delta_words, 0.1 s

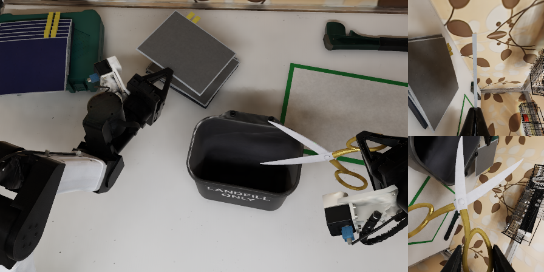R 204 606 235, -36 51 78, -36 -85 39, 35. L -104 788 466, 54 15 83, 23 -97 3, 2. Camera 908, -4 92 39, 100 4 0

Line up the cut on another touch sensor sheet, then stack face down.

R right 0 tipaway 0 close 35 L right 9 down 32 away 19 tipnear 4 ccw 3 tipright 10 close 2
